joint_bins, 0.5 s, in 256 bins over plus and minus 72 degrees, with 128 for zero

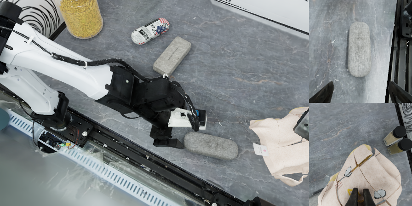R joints 1 53 58 -62 4 8, 234 -310 220, 56 -7 -83, -14 -99 -1, 9. L joints -68 84 43 -9 5 6, 124 -49 94, 15 -64 -75, -97 -24 1, 85. Camera -91 -71 713, 38 19 -91, 47 -88 1

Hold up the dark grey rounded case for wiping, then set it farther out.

128 128 128 128 128 128 0 128 128 128 128 128 128 235
